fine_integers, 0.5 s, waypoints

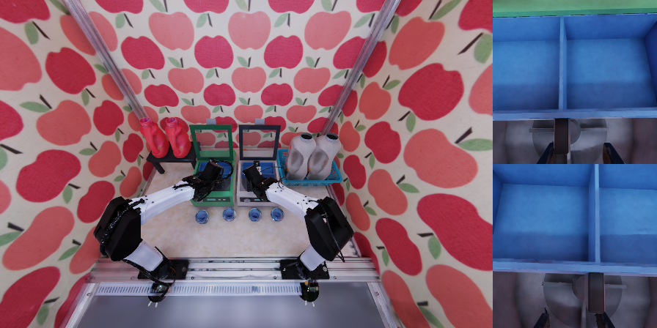R 379 -107 116, 65 0 -76, 2 -100 1, 36. L 392 114 128, 68 -2 -74, -3 -100 1, 35. Camera -52 -55 797, 64 0 -77, 0 -100 0
37929,-10651,11590,29447,308,10860,3567,39246,11360,12815,29139,-332,11345,3517

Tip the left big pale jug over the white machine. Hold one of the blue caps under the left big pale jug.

39012,-11377,12600,29118,-151,11376,3606,39717,12092,12754,29330,28,11418,3646
